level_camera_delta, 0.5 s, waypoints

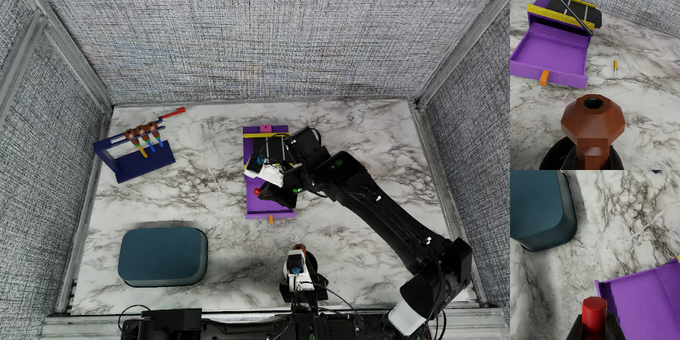R 19 715 284, -67 75 2, 21 16 96, 15. L 114 777 127, 7 43 90, 96 -27 5, 20. Camera 914, 0 90 44, 100 0 0

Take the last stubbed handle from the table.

R486601529509499458485 L499501500500500501480
